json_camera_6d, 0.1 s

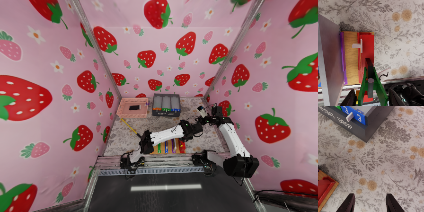R 349 113 799, -34 6 94, 85 -40 34, 45. L 204 247 725, 16 44 88, 98 -13 -12, 46. Camera 893, 0 -63 -77
{"right": {"position": [0.349, 0.113, 0.799], "rotation": [-0.397, -0.914, -0.088, 0.852, -0.402, 0.336], "gripper": 0.045}, "left": {"position": [0.204, 0.247, 0.725], "rotation": [-0.063, -0.889, 0.454, 0.985, -0.129, -0.116], "gripper": 0.046}}

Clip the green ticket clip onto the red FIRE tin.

{"right": {"position": [0.349, 0.113, 0.799], "rotation": [-0.396, -0.914, -0.088, 0.851, -0.402, 0.337], "gripper": 0.046}, "left": {"position": [0.201, 0.245, 0.723], "rotation": [-0.070, -0.886, 0.458, 0.984, -0.136, -0.113], "gripper": 0.046}}
